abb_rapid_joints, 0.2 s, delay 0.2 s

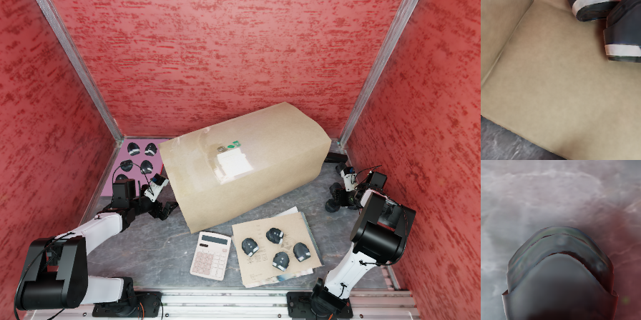R joints -32 105 59 -12 -24 -31, 389 -471 41, 61 8 -79, 11 -99 -2, 54. L joints 3 79 33 2 32 26, 341 228 89, 63 -51 -59, -62 -78 1, 89. Camera -122 -45 878, 64 -1 -77, 0 -100 1
T_ROB_R: MoveAbsJ [-31.8,104.9,59.0,-12.4,-24.1,-31.0], vmax, fine, tool0;
T_ROB_R: g_MoveTo 53.8;
T_ROB_L: MoveAbsJ [2.5,79.1,32.9,2.3,32.3,25.8], vmax, fine, tool0;
T_ROB_L: g_MoveTo 89.2;

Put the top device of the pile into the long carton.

T_ROB_R: MoveAbsJ [-31.2,95.9,55.7,-14.5,-22.2,-29.5], vmax, fine, tool0;
T_ROB_R: g_MoveTo 13.7;
T_ROB_L: MoveAbsJ [2.5,79.1,32.9,2.3,32.4,25.8], vmax, fine, tool0;
T_ROB_L: g_MoveTo 90.3;
